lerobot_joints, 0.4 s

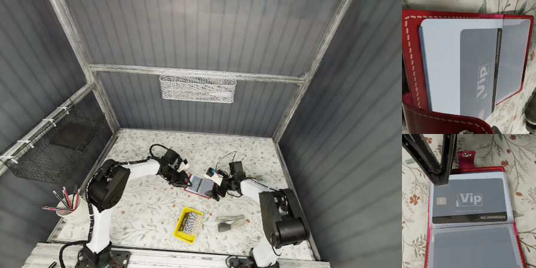R joints 12 97 47 -9 -40 -47, 329 -121 56, 24 71 -66, 95 -32 0, 95. L joints -28 120 77 -27 41 -23, 334 -2 32, -10 -70 -71, -18 -68 71, 33. Camera -78 -69 843, 70 1 -71, 5 -100 3
{"right_j1.pos": 11.9, "right_j2.pos": 96.9, "right_j3.pos": 47.2, "right_j4.pos": -9.0, "right_j5.pos": -40.0, "right_j6.pos": -47.4, "right_grip.pos": 99, "left_j1.pos": -28.5, "left_j2.pos": 119.6, "left_j3.pos": 76.9, "left_j4.pos": -26.8, "left_j5.pos": 41.5, "left_j6.pos": -23.4, "left_grip.pos": 34}

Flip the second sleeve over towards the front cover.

{"right_j1.pos": 11.9, "right_j2.pos": 96.9, "right_j3.pos": 47.2, "right_j4.pos": -9.0, "right_j5.pos": -40.0, "right_j6.pos": -47.4, "right_grip.pos": 100, "left_j1.pos": -28.9, "left_j2.pos": 119.7, "left_j3.pos": 77.2, "left_j4.pos": -26.9, "left_j5.pos": 41.0, "left_j6.pos": -24.2, "left_grip.pos": 36}
